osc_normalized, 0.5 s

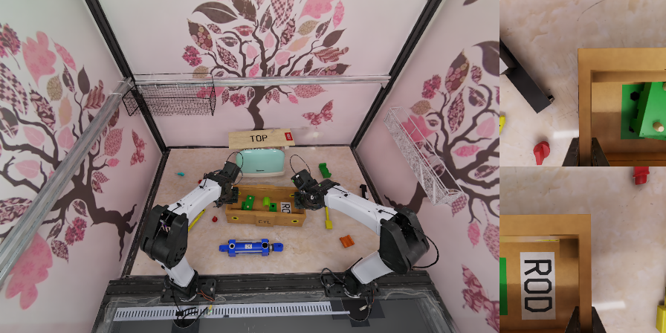R 307 -167 99, 38 -5 -93, -9 -100 1, 8. L 335 164 100, 31 -2 -95, -8 -100 0, 8. Camera -128 71 888, 64 -1 -77, -2 -100 -1

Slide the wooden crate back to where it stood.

[0.001, 0.001, -0.074, -0.003, -0.002, 0.003, 1.00, 0.001, -0.002, -0.071, -0.007, 0.004, 0.001, 1.00]
